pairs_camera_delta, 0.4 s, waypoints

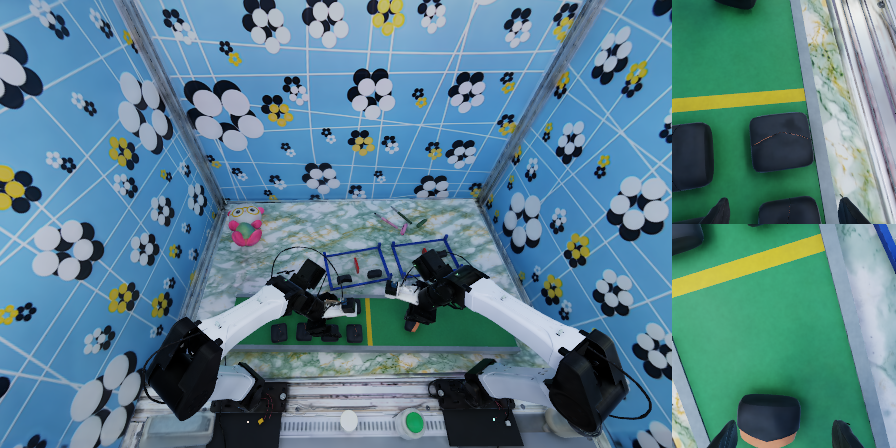R 217 251 806, -30 52 80, 30 -74 60, 54. L 6 287 783, 65 59 49, -12 71 -69, 63. Camera 893, -1 -63 -77

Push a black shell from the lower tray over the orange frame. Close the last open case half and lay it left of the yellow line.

R: position x=-47 y=-96 z=+104 rotation rx=-2.2 ry=-8.1 rz=-20.4 grip=-16 | L: position x=+172 y=-7 z=+12 rotation rx=+3.4 ry=+8.8 rz=+5.2 grip=-1
